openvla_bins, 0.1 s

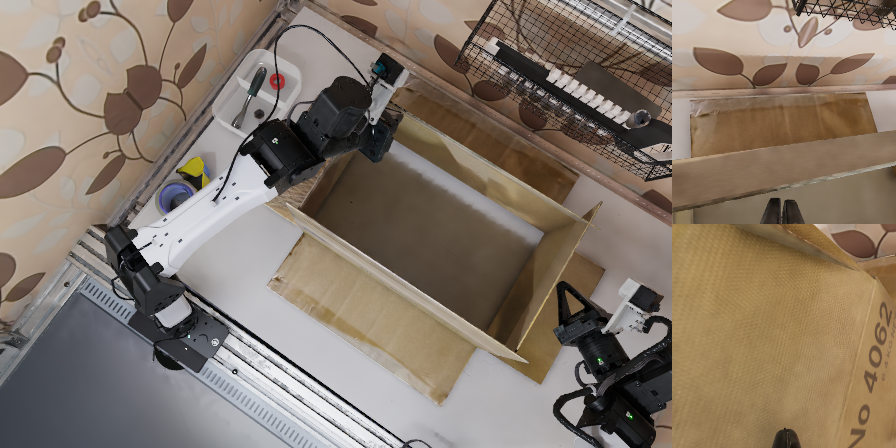R 379 109 819, -26 -79 56, 75 20 63, 0. L 96 -173 806, 70 -32 64, 66 64 -40, 0. Camera 1065, -1 -21 -98

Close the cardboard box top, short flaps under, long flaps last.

128 129 128 129 129 126 0 132 126 131 128 128 124 0
